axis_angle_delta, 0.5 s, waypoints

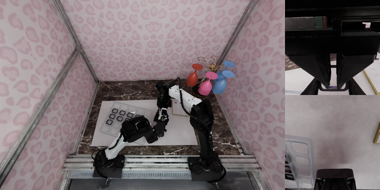R 349 -55 97, -5 11 -99, -13 -99 -10, 12. L 341 -53 92, 99 -14 -2, -14 -98 -12, 47. Camera -117 36 887, 60 6 -79, 4 -100 -5

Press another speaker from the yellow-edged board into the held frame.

right position: 0.7 -0.1 -1.6; rotation: -0.99 0.16 0.00 0.5; gripper: 0.0
left position: 0.0 0.1 0.3; rotation: -0.85 -0.42 -0.32 1.0; gripper: 0.4
